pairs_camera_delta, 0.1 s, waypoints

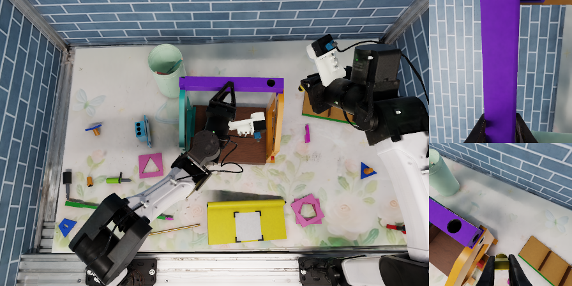R 224 -146 646, -33 -41 85, 87 -48 11, 15. L 39 -136 695, 30 -94 19, 5 21 98, 30. Camera 868, -2 -26 -97

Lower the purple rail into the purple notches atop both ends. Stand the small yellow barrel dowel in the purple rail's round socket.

R: position x=-1 y=+0 z=-1 rotation rx=-0.4 ry=-0.4 rz=+0.1 grip=-15 | L: position x=+1 y=+9 z=+30 rotation rx=-3.2 ry=-2.0 rz=+0.9 grip=-30
